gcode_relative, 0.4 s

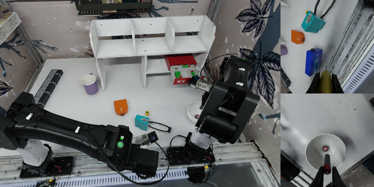R 189 -397 133, 17 15 -97, 75 -66 3, 13. L 13 -33 137, 53 -7 -85, -80 -35 -48, 19. Camera -227 -69 712, 65 -5 -76, -8 -100 -1

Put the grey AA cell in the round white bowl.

T1 G91 G1 X-0.3 Y0.5 Z0.3 A-0.2 B-0.3 C0.1 S7.0
T2 G91 G1 X0.0 Y0.0 Z0.0 A0.0 B0.0 C0.0 S0.0
